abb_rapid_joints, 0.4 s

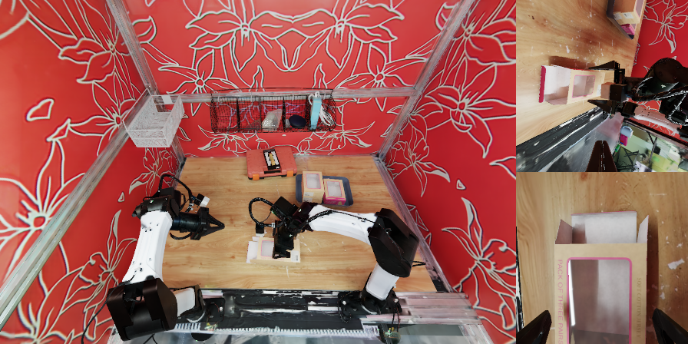R joints 50 99 66 -40 -18 -29, 196 9 68, -8 42 -90, 98 -12 -14, 93. L joints 9 72 63 -81 55 -2, 208 198 222, 14 -81 -56, 12 -55 83, 0. Camera -135 55 868, 67 1 -74, -3 -100 -4
T_ROB_R: MoveAbsJ [50.1,99.5,65.8,-40.4,-18.3,-28.8], vmax, fine, tool0;
T_ROB_R: g_MoveTo 92.9;
T_ROB_L: MoveAbsJ [9.4,71.5,63.3,-81.5,55.2,-2.2], vmax, fine, tool0;
T_ROB_L: g_MoveTo 0.0;

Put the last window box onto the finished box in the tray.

T_ROB_R: MoveAbsJ [51.5,98.6,63.5,-38.7,-16.3,-27.1], vmax, fine, tool0;
T_ROB_R: g_MoveTo 93.4;
T_ROB_L: MoveAbsJ [9.4,71.5,63.3,-81.5,55.2,-2.1], vmax, fine, tool0;
